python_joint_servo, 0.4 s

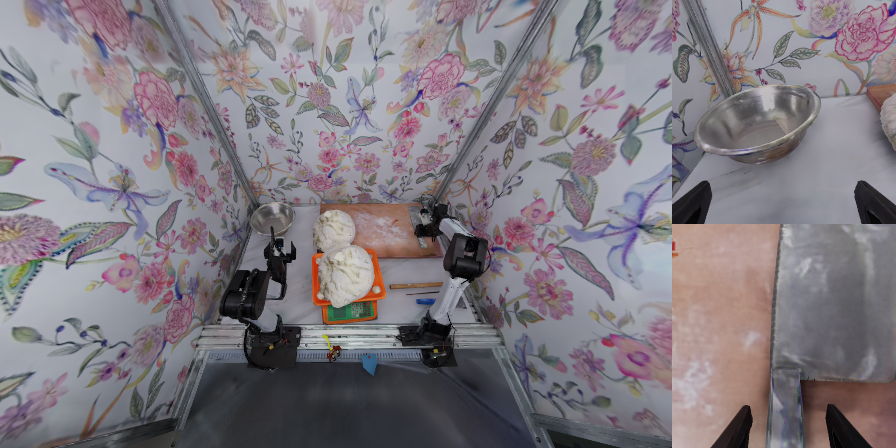R joints -15 122 92 -37 -8 -17, 486 -409 52, 42 4 -91, 6 -100 -2, 50. L joints -2 91 12 72 -12 10, 368 323 131, 98 16 -9, 14 -97 -20, 93. Camera -127 59 893, 63 0 -78, 0 -100 0
right.servo_j([-0.270, 2.131, 1.609, -0.644, -0.140, -0.292])
right.gripper.move(0.050)
left.servo_j([-0.031, 1.590, 0.217, 1.259, -0.204, 0.178])
left.gripper.move(0.093)

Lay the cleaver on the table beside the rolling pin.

right.servo_j([-0.263, 2.136, 1.567, -0.583, -0.120, -0.275])
